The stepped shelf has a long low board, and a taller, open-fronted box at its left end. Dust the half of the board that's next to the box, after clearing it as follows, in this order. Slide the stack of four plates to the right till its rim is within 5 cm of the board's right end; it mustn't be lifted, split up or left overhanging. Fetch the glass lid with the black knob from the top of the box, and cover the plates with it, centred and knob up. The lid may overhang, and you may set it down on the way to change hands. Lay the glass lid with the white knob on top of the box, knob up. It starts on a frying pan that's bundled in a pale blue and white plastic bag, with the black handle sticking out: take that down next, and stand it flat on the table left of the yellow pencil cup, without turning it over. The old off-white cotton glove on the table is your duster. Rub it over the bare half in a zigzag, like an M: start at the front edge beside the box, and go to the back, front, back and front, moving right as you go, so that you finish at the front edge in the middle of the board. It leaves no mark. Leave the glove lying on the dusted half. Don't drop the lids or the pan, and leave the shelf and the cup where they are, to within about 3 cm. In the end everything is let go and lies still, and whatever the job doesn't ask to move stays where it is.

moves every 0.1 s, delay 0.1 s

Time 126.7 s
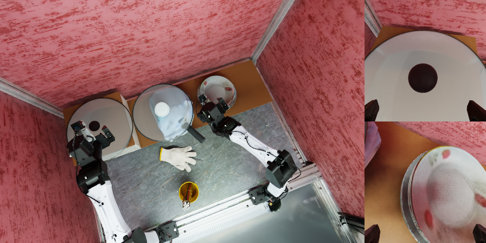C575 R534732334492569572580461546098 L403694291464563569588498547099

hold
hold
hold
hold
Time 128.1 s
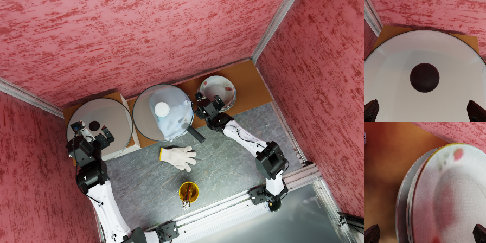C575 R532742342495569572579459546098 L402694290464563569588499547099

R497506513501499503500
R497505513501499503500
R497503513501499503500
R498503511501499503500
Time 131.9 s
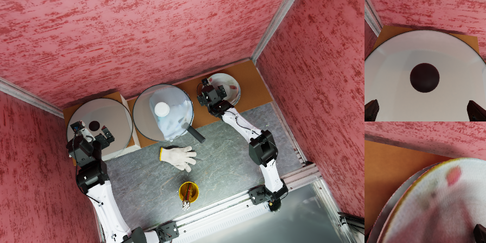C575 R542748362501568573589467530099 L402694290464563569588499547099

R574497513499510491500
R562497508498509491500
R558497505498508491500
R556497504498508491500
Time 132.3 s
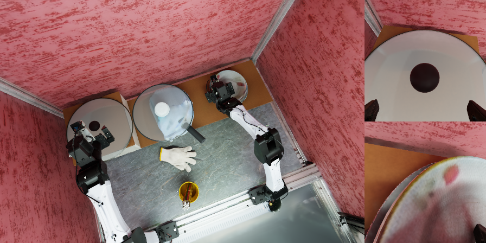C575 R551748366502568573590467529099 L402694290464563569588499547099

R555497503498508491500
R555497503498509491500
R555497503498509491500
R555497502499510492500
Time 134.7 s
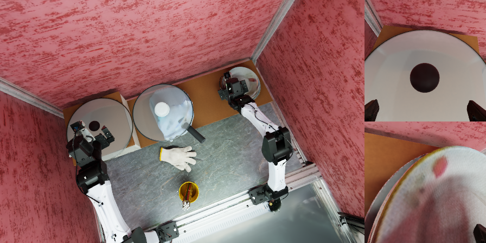C575 R570747368512569571589461523100 L402694290464563569588499547099

R498500500
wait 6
R492499499 L497506506499500499496
R486499497 L494511513
R480497495 L490520521499500499490
R474495493 L488527525499500499492
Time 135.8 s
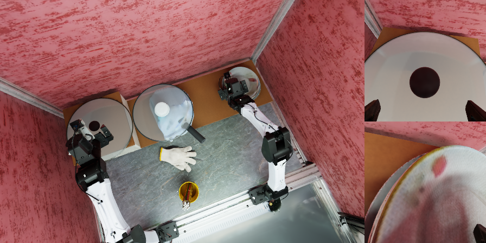C575 R570747367515569571589459521100 L401697293464563569588499547092

R472488486500497502500 L487526525500500500486
R470480480501496504500 L487519524501500501490
R468472473501494506500 L490509519503500502490
R467464469501493507500 L492501516503500502495
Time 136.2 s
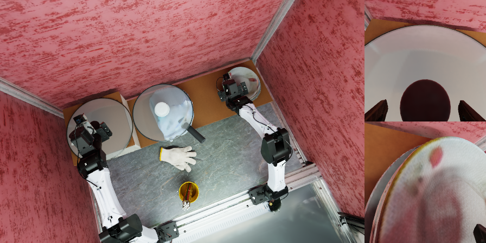C575 R571745362522569568587454519099 L397707300465566567588499547077

R470456470503493511500 L495497510503500502460
R474452472505494513500 L496495507503500501460
R483456477505494517500 L498498503502500501460
R491459483505495519500 L498497503502500501460
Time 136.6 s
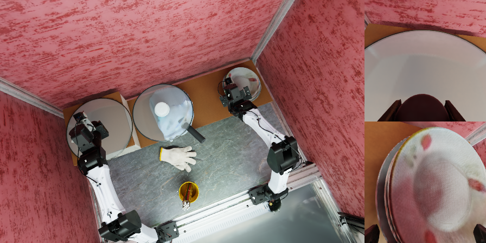C575 R573735352523570568587454518099 L396707302465565568588498547048

R498468490503495521500 L499498503501500501460
R499478493501493523500 L499498503501500501460
R496485494500491523500 L500492501
R493486493499490524500 L501486500
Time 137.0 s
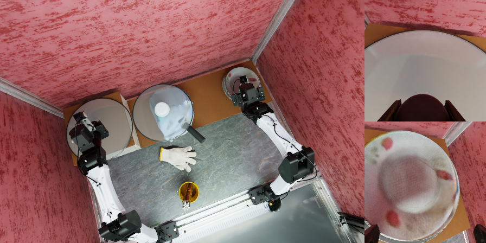C575 R587726349522570568592461510099 L396707302465565568588498547048

R491483494500489524500 L503476497
R491480496501489525500 L505465494
R491479496501488525500 L506460492503500502490
R490480496501488524500 L506455492504500503490
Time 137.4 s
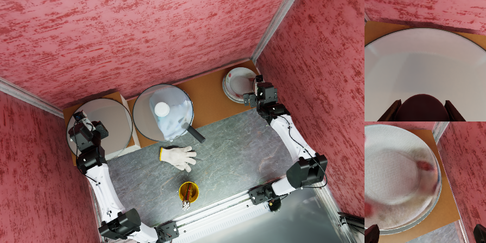C575 R599722346517573566596473506099 L397707301467569565588498547048

R478485498501487520500 L505455494506500504490
R474486499501486519500 L503454498508500505490
R472487500502486518500 L501454502510500506490
R473485501502486518500 L500454503511500506490
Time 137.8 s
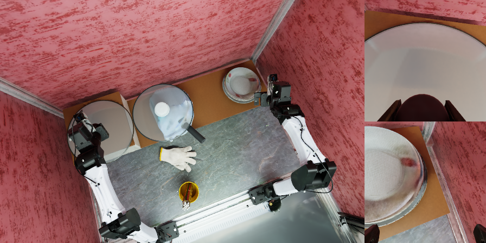C575 R606721344511576564598482504099 L398707299469572562588498547048

R474481503504487517500 L500454504511500507490
R470480505505487515500 L499454504512500507490
R466479507506486514500 L499454505512500507490
R465478508507486514500 L499456505512500507490
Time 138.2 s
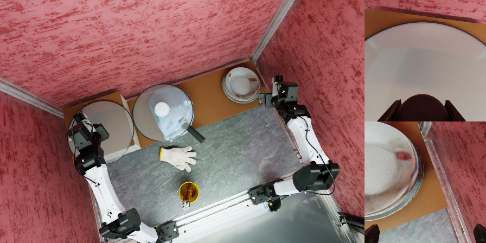C575 R611721342509579561599486503099 L398707298468573561588498547048

R467476509507486514500 L499457505512500506490
R469474510508487514500 L499459504511500506490
R469473510508487513500 L499463504510500505490
R467474510508486513500 L498468503509500505490
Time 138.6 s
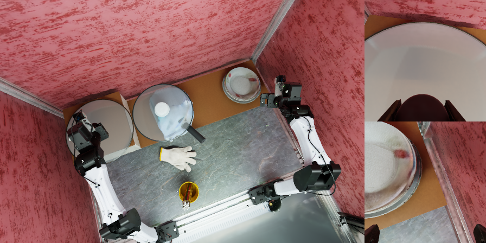C575 R613720341508579560599489502099 L399702299467570563588499547048

R465476510508486512500 L498476504507500504490
R463477511508486512500 L498489503504500502490
R461478511508486511500 L498501503
R461478512509486511500 L499510502
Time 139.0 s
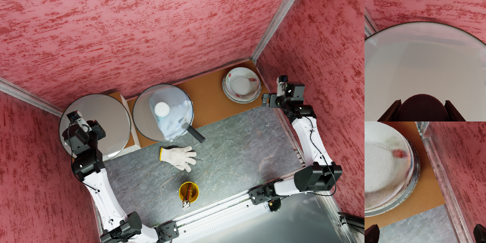C575 R614720341507580560600491502099 L398693300464563569588499547048

R462478512509486511500 L499513501
R462478512509486511500 L499512501
R466478512509487510500 L499512501
R470482510507489509500 L499512501
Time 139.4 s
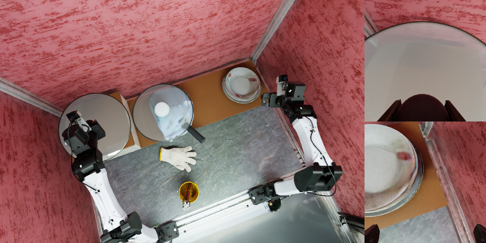C575 R611717342502578563600493505099 L398693300464563569588499547048

R475490506505491508500 L499512501
R483497503502494506500 L499512501
R490502500500496504500 L500511501
R495504498499498503500 L500511501
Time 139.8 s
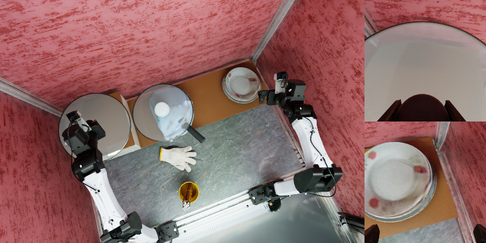C575 R606713345494574567599498511099 L398693300464563569588499547048

R498505498 L499511501
R499505498 L500511501
R501505498 L500509501
R502505498 L500507500
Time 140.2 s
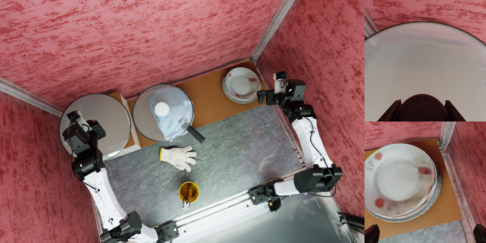C575 R605713345491574567599500513099 L398695300464564568588499547048

R502505498 L501503499
R501504499 L501501499
R501502499
hold
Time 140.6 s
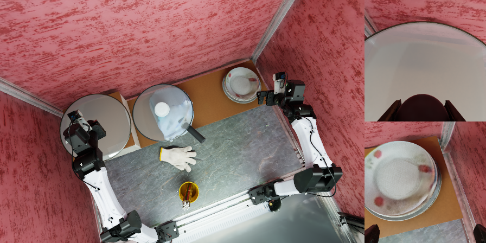C575 R605714344491574566599500513099 L398696300464564568588499547048

hold
hold
hold
hold
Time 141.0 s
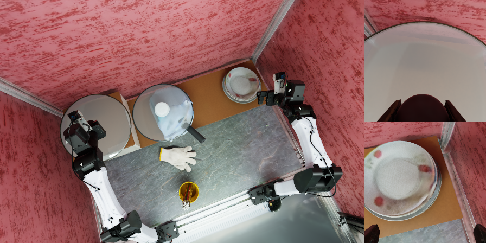C575 R605714344491574566599500513099 L398696300465565568588499547048

L507500499500502500490
L515499498500503500490
L528498497501506500490
L539489495503508501490
L546473494506510503490
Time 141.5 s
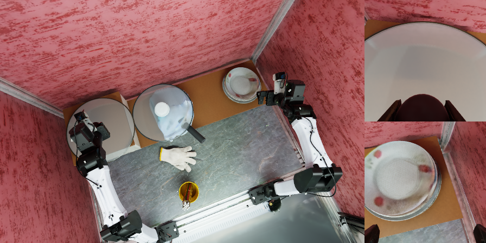C575 R605714344491574566599500513099 L403707299470572563589499545048

L549458494510511505490
L551459494510512504490
L549464495509512504490
L546469495508511503490
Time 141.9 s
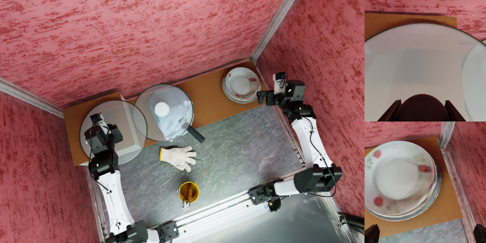C575 R605714344492574566599500513099 L420703297476570568594499534048

L544473495508510503490
L544475494508510502490
L544475493508511502490
L545473494508511502490
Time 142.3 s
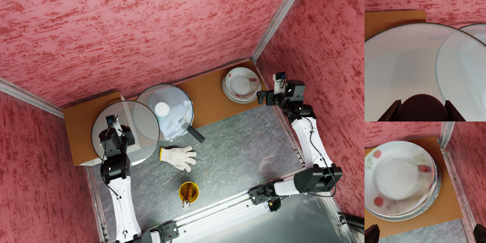C575 R605714344492574566599500513099 L434703296483570570597499525048

L545472495508511502490
L545472495509511502490
L545474495508510501490
L544476494508510501490
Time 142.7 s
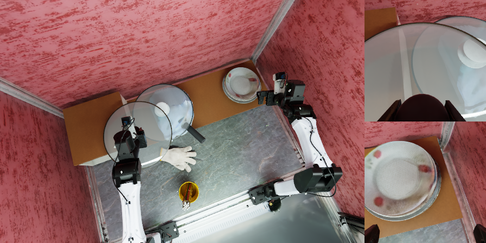C575 R605714344492574566599500513099 L449701294491569572599499513048

L543477494507510501490
L543479493507509501490
L543479493507509500490
L543479493507509500490
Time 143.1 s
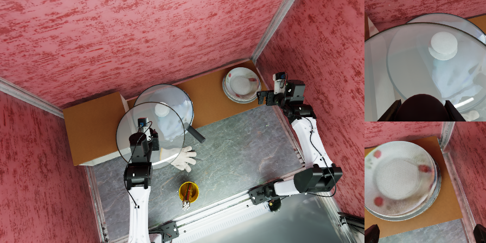C575 R605714344492574566599500513099 L465701293500569573600499501048

L542479494507508500490
L541479494507508500490
L540479494507507499490
L540480494507507499490
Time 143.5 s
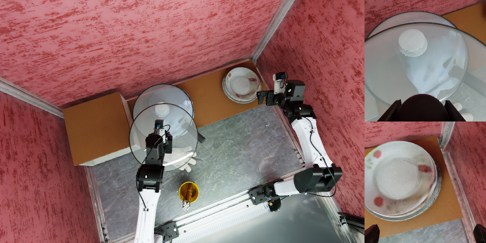C575 R605714344492574566599500513099 L481701291509569572599499489048

L540480494507507499490
L540479494507507499490
L540479494506507499490
L539479495506507498490
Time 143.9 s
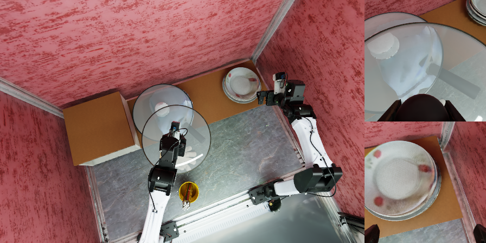C575 R605714344492574566599500513099 L495701289517569571598499478048

L539479497506507498490
L540479498506507498490
L541479500507507498490
L543479503506507498490
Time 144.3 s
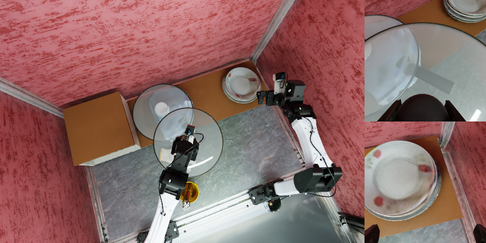C575 R605714344492574566599500513099 L509700285524568569595499468048

L543483505505507498490
L544486506505507498490
L543489503504507499490
L543488503504507499490
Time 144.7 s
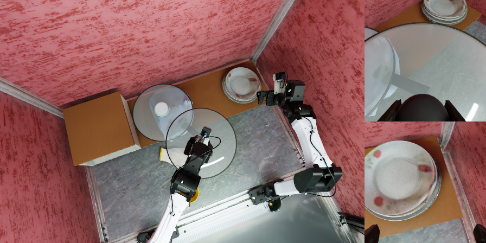C575 R605714344492574566599500513099 L524699283532567567591499458048

L544486503504507498490
L543485503504507498490
L543486501504507498490
L543489501503507498490
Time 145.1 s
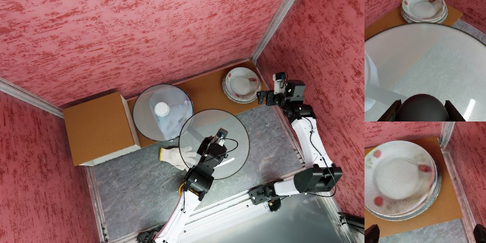C575 R605714344492574566599500513099 L539698282539566564586499449048

L543491500502507499490
L543494500502508499490
L543497499502508499490
L542501498502508499490
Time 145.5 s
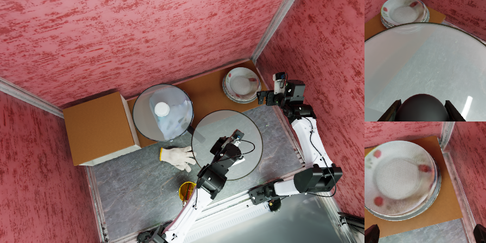C575 R605714344492574566599500513099 L553700281545566561581498441048

L542503498502508499490
L541507499502509499490
L540509500503509498490
L536513501504508497490
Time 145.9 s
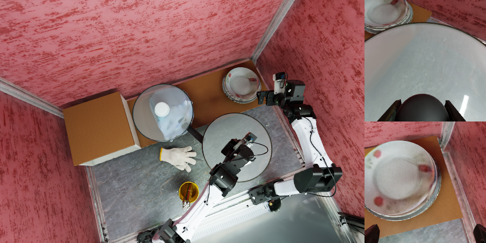C575 R605714344492574566599500513099 L566707279548568555576499435048

L533515502505507496490
L528519504505506495490
L523527504505505496490
L516536505504503497490
